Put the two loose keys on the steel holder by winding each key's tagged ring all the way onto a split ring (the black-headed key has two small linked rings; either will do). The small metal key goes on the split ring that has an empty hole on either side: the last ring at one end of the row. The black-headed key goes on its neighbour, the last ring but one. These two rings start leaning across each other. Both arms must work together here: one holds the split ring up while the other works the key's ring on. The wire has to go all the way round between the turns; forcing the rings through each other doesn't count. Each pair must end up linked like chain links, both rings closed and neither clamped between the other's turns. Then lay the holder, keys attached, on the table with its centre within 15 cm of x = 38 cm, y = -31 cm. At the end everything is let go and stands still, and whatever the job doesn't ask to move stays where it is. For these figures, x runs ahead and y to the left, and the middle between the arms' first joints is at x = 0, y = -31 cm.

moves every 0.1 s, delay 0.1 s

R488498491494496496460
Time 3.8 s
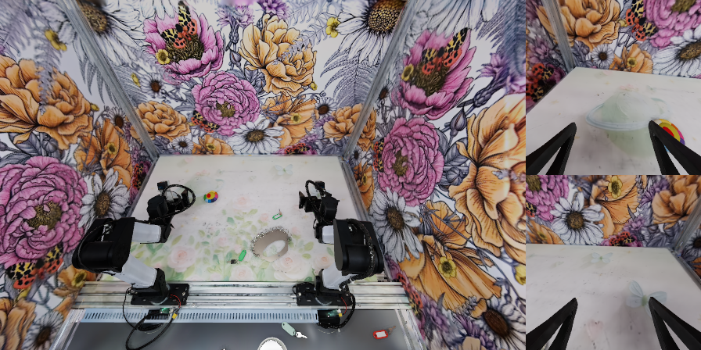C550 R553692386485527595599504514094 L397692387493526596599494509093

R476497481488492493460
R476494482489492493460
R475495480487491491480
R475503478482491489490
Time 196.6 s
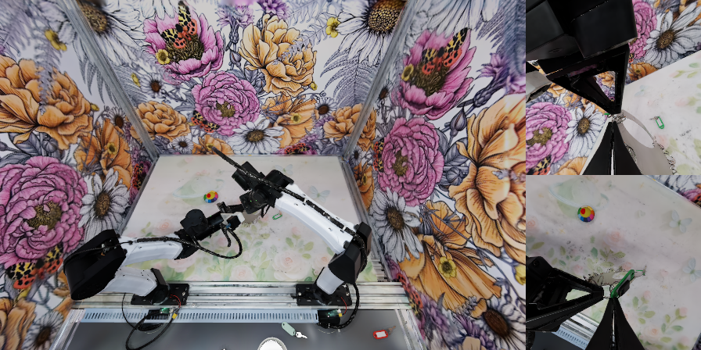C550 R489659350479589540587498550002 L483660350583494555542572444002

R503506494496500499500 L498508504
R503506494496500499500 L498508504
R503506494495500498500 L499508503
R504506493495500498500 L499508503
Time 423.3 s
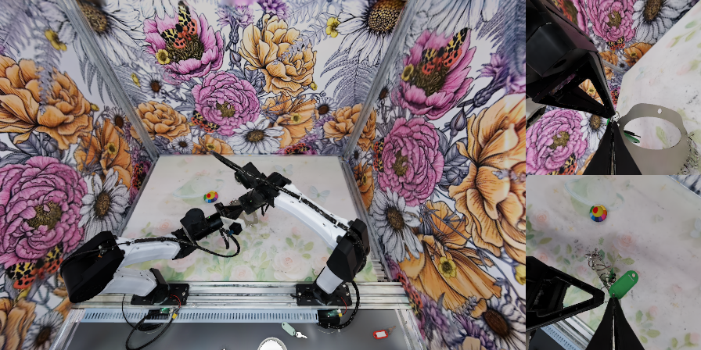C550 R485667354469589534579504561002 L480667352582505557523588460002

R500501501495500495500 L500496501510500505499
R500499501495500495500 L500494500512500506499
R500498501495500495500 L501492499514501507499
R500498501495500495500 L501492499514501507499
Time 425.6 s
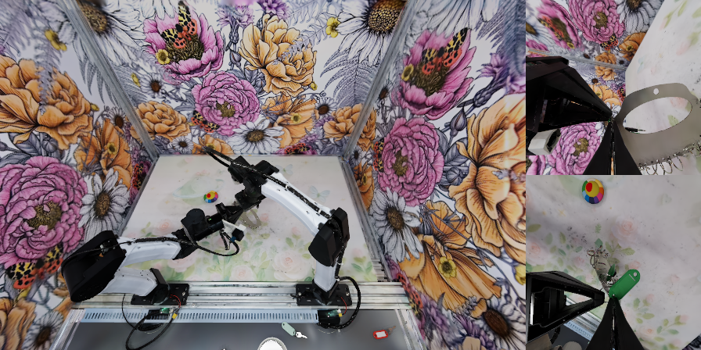C550 R485668354481596521580502560002 L480669352582506557506598481002

R498501502496500498500 L500494500513500507499
R498502502496500497500 L500495500514500508499
R498502503496500497500 L500495500515500508499
R498502502497500498500 L500495500511500506499
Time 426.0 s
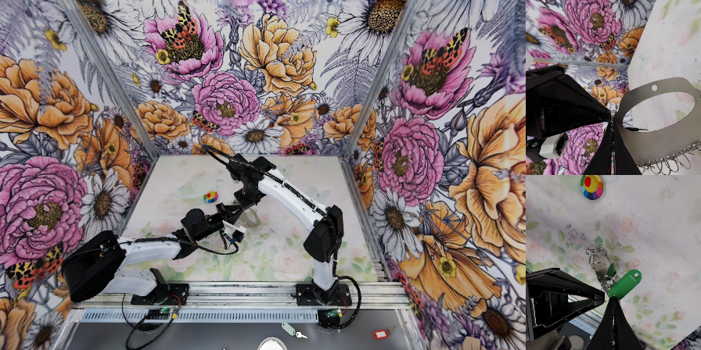C550 R484667354484597517580503560002 L480668352581505558500600491002

R498503502 L500495499508501503499
R498503502 L500495499505501501499
R498502502 L500495499504501500499
R499503502 L501495499503501500499
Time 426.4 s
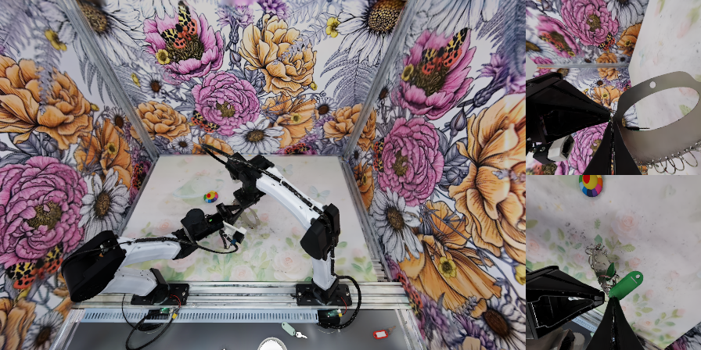C550 R484667354485598515580503560002 L479668352581505558496600497002

R499502502 L501495499
R499502502 L501495499
R498502502 L501495499
R498502501 L501495499
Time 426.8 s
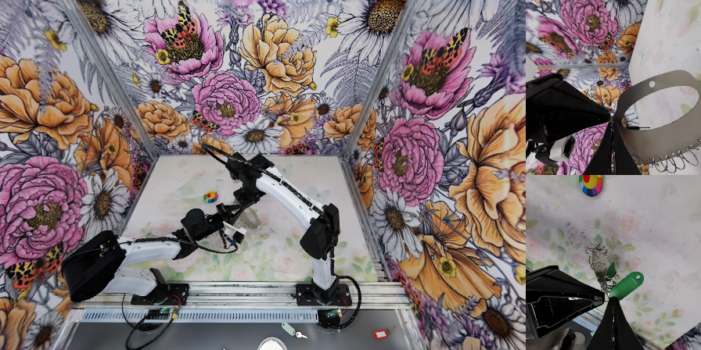C550 R484667354485598515580503560002 L479668352581506558495600498002

R498502501 L501495499
R498501501 L501494499
R498501501 L501494499
R498501501 L501494499
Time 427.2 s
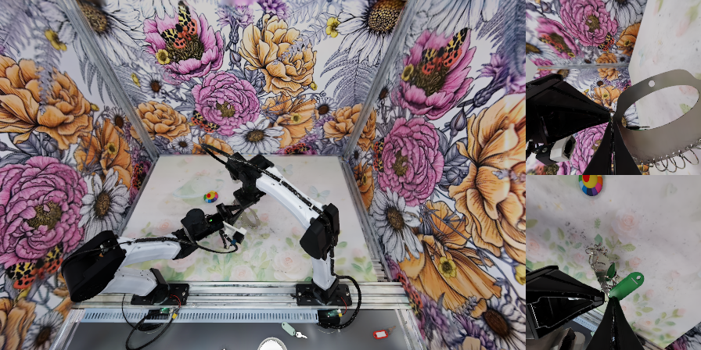C550 R484667354486598514580503560002 L480669352581506558494600498002

R498501502 L501494499
R497499500 L501495499
R495497500 L501494499
R494496499 L500494500
R494495499 L500495500
R494495499 L500495500
R494495500 L500496500
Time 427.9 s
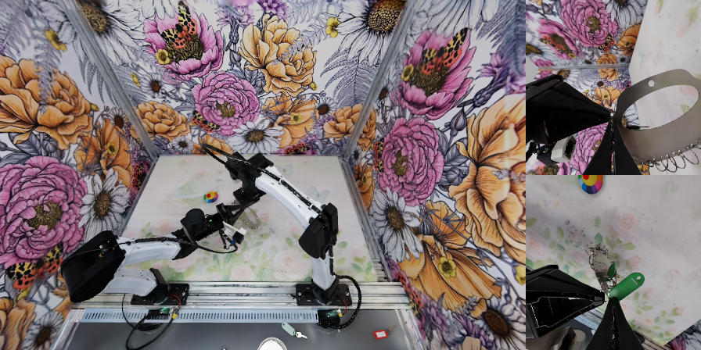C550 R484667354486598513580503560002 L480668352582505557495600498002

R494496500 L500496500
R494496501 L500497501
R495497501503500502500 L500497501
R495497501503500502500 L500497501
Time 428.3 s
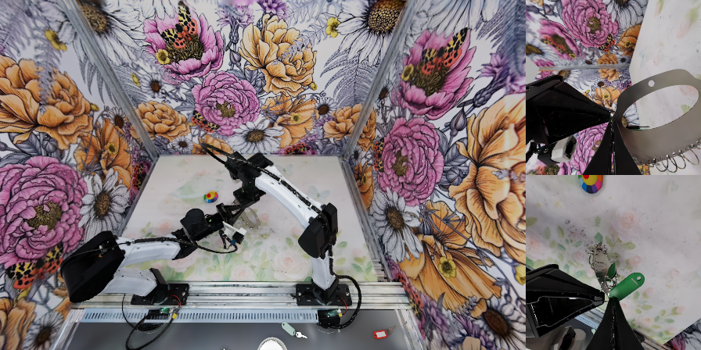C550 R484667354487598513580503560002 L480668352582505557495600499002

R494497501503500502500 L500497501
R495497501 L500497501
R496497501 L500497501
R496497501 L500497501
R496497501 L500497501
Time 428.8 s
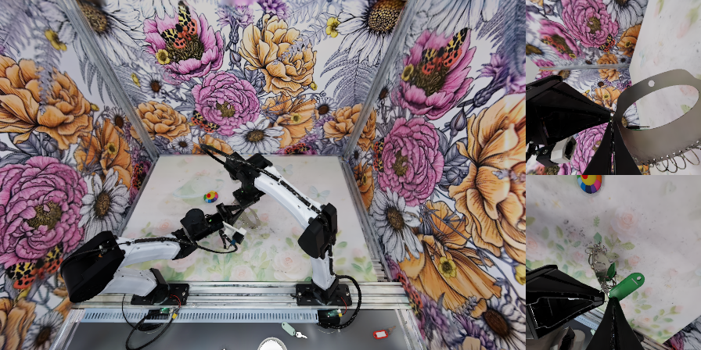C550 R484667354488598514580501560002 L480668352582505557495600499002

R497497501 L501497500
R497497500 L501497500
R497497500 L501497500
R498497500 L500497501
R497497500 L500497501
R497497500 L500497500
R497497500 L501497500
R498497500 L501497500
R498497500 L500497501
R498497500 L500497501
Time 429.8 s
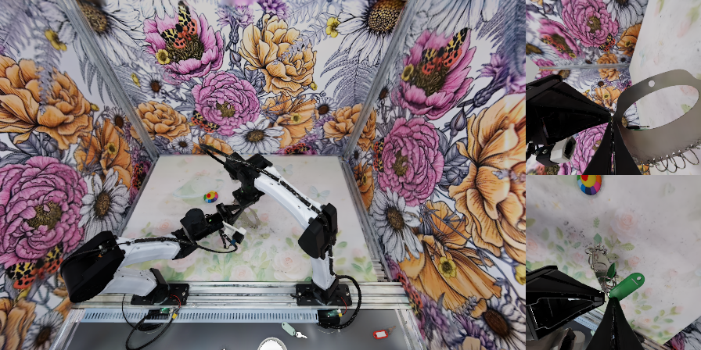C550 R484667354487598515580501559002 L479668352582505557495600499002

R498498500 L500498501
R498499500
R498499500
R498499500
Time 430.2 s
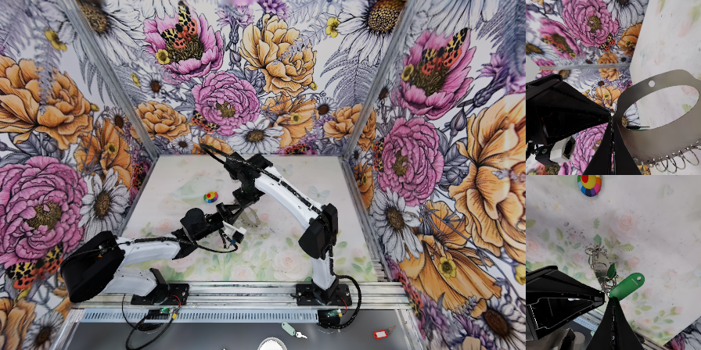C550 R484666354487598516581501559002 L479667352582505558495600499002

R498499499
R498499499
hold
R500499500499500501514
R502499501499500501509
R503500502
R504500503
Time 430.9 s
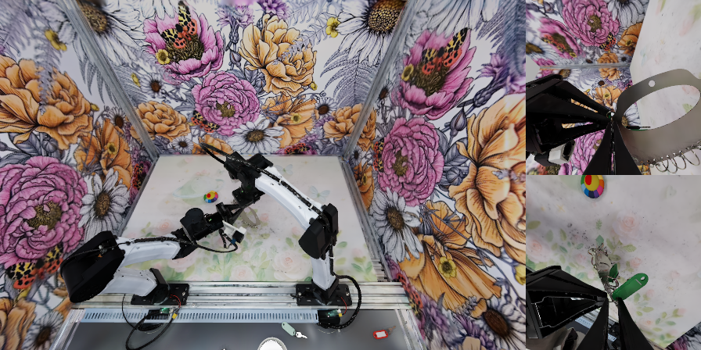C550 R483666354485598515580503560012 L479667353581504558495600499002

R504500502
R505500501
R505500501
R505500501
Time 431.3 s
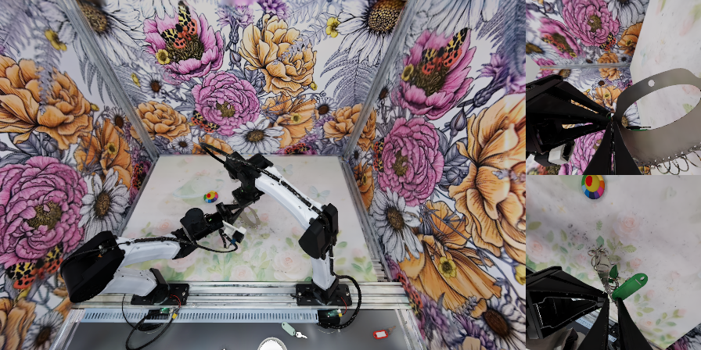C550 R483666354485598515580503560011 L479667353581504558495600499002

R504500501
R504500500
R503500500
R503500500
R503500500
R503500500
R503500500
R503500500
R502500500
hold
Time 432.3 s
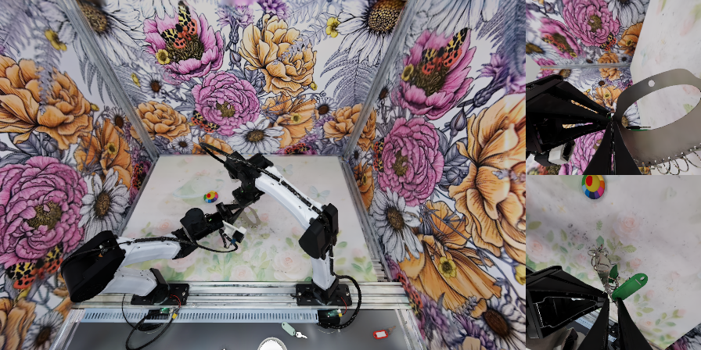C550 R483666354485598515580503560011 L479667353581504558496600499002

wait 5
R502497501
R503495501
R504492501
R505490500
R505488500 L499504500493499497499
R505486499 L499507501486499494499
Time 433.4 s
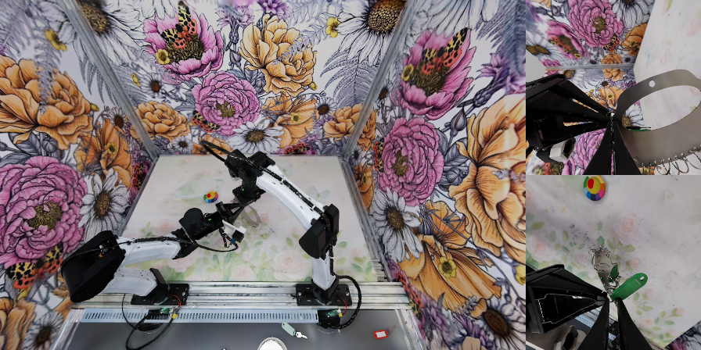C550 R484663354484597515580504560011 L480664352582500557499600502002

R503490499502500501500 L498512501480499491499
R502495498505499503500 L498517500476499491499
R501497498508499506500 L498522500473500492499
R500495497510499508500 L498520500473500491499
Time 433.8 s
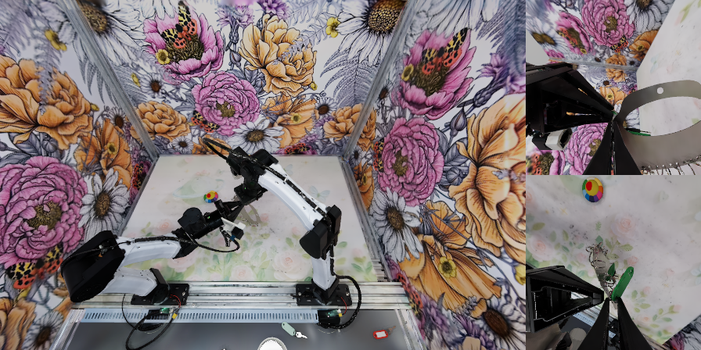C550 R486661354483597517580503559011 L480662353582496557512599490002

R498492499512499509500 L497519501473499490499
R494489503514499511500 L497521501472499490499
R493484506516500513500 L497527501471500492499
R492481506518499514500 L497533501469500494499
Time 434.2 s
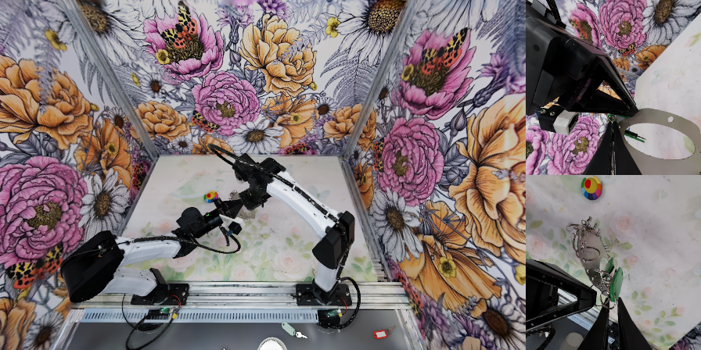C550 R489663351481596521580503560011 L480657352582490556529592474002

R491479506518499515500 L497537502468500495499
R491479506518499515500 L497538502467500496499
R490478506518499515500 L497540503467500496499
R490478506518499515500 L497542503467500497499
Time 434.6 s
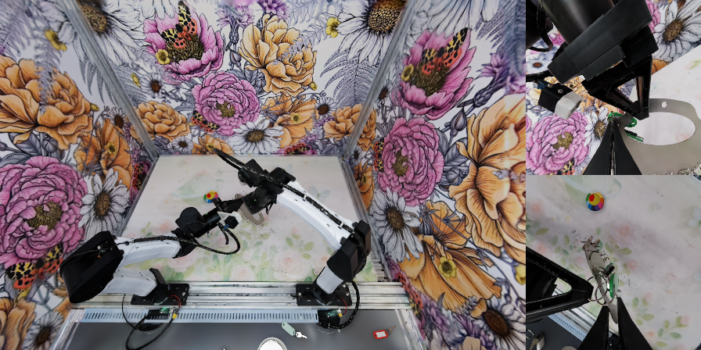C550 R490663350473591530580504560011 L480655352582488556542580457002

R491478506519500515500 L497544503466500497499
R491477506519500515500 L497545503466500497499
R491477506519500515500 L498545503466500497499
R491477507519500515500 L498544503466500497499
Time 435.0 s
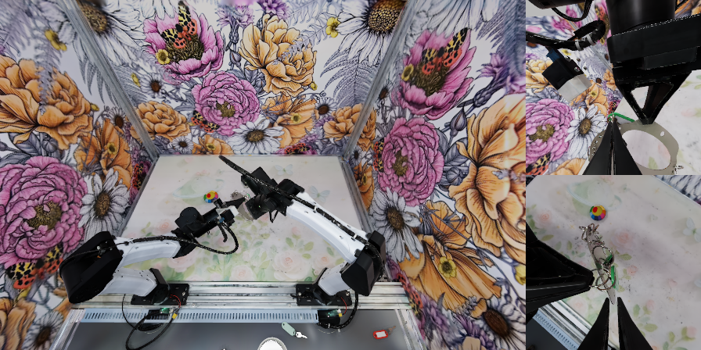C550 R491664349466586539579503561011 L480655352582487556550563441002

R491479507518500515500 L497545503466500497499
R491479507518500515500 L497545503466500498499
R491479507519499516500 L497545504466500498499
R491478507519499516500 L497545504466500498499
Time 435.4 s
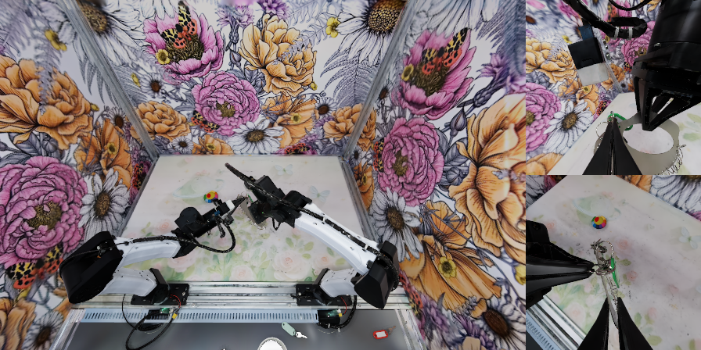C550 R491665348460579547578503562011 L480655352582487556556542428002

R491477507519499517500 L497546504465500498499
R490475507519500517500 L497547504465500498499
R489473507516500514500 L497547504471500502499
R489472507513500512500 L497548504477499507499
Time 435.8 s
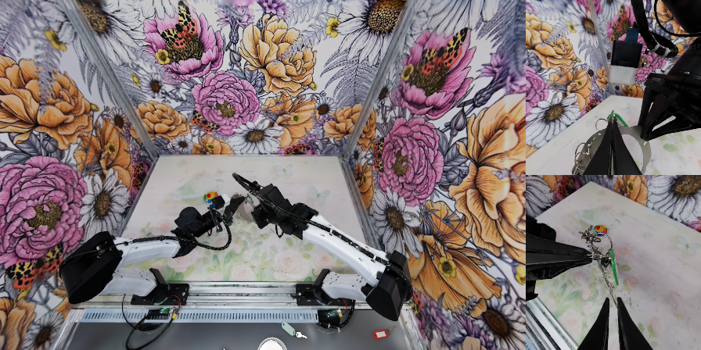C550 R492667347454570554578503563011 L480654352582486556557519420002

R489471508511500510500 L497548504482499510499
R491475507510500509500 L496548505484498512499
R493477505508500508500 L496548505485498513499
R493478504508500507500 L496548505486497513499
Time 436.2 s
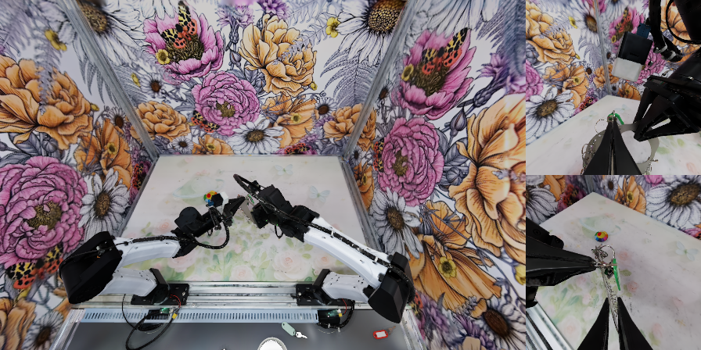C550 R491665348451566557578502563011 L480654352582486555557512418002

R494480504507500507500 L497547504486498513499
R495485503505500505500 L498545502487498513499
R498492503503500503500 L498542502488499512499
R499498502 L499535501490499510499
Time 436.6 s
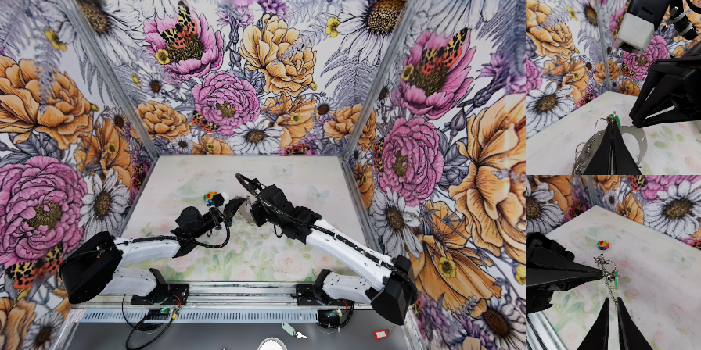C550 R489660349448560561577503563011 L480658353582492556557510418002

L499526501493499508499
L500517501495499505499
R501502499 L500511501497499504499
R501502499 L500506501
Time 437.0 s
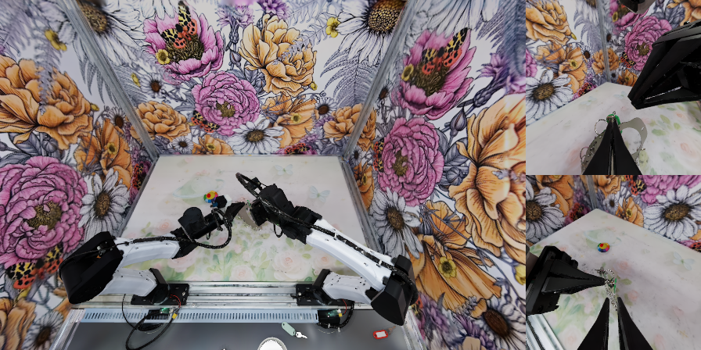C550 R489659350447558562577503564011 L479665353582501557557509418002

R501502499 L501503500
R501502499
R501502499 L501498499
R501502499 L501498499
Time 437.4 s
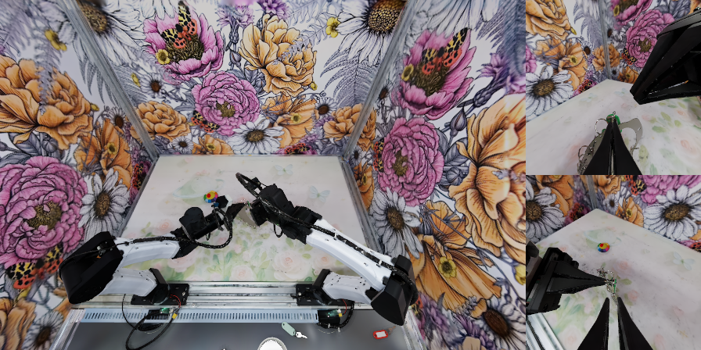C550 R489659350447558562577503564011 L479666353581503558557508419002

R501502499 L501498499
R501502499 L501498499
R500502499 L500498500
L500498500
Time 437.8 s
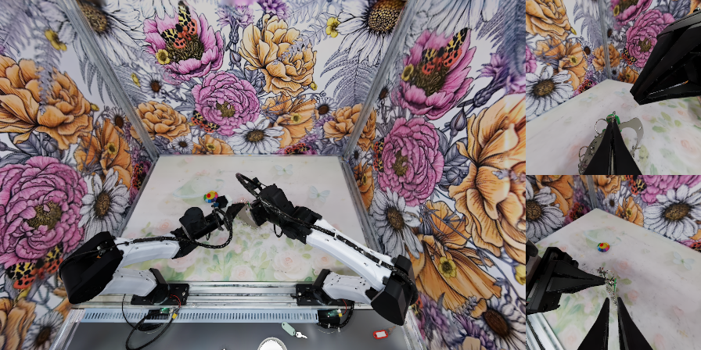C550 R489660349447559562577503564011 L479666353581503558557508419002

L500498500
L501498500
L500498500
L500498500
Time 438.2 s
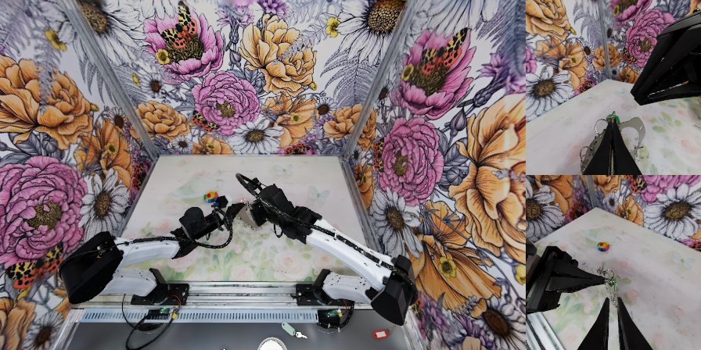C550 R489660349447559561577503563011 L479666353581503558557509419002

L500498500
L501498500
L501498500
L501498500
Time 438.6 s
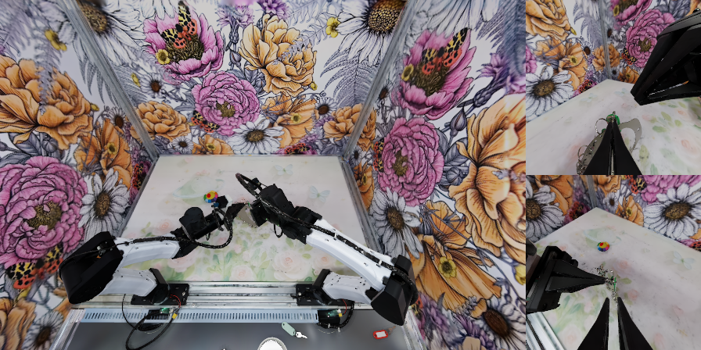C550 R489660349447559561577503563011 L479666353581503558557509419002

hold
hold
hold
hold
